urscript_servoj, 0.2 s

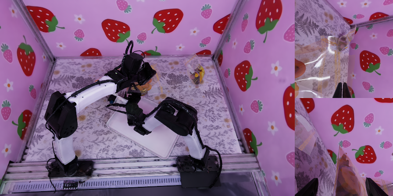R joints 59 118 50 70 52 -69, 360 20 162, 100 9 2, 2 -38 92, 72. L joints -43 109 92 -13 6 -69, 397 -104 247, 56 -67 -49, 6 -55 83, 2. Camera -182 -36 913, 54 -4 -84, -4 -100 2
servoj([1.0237, 2.0633, 0.8713, 1.2160, 0.9091, -1.2067]) # right
rq_move(59) # right
servoj([-0.7572, 1.9041, 1.6113, -0.2232, 0.1021, -1.2093]) # left
rq_move(249) # left

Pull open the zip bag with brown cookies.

servoj([1.0632, 2.0442, 0.8327, 1.1630, 0.9418, -1.2395]) # right
rq_move(61) # right
servoj([-0.7562, 1.9185, 1.5986, -0.2482, 0.0836, -1.1959]) # left
rq_move(255) # left
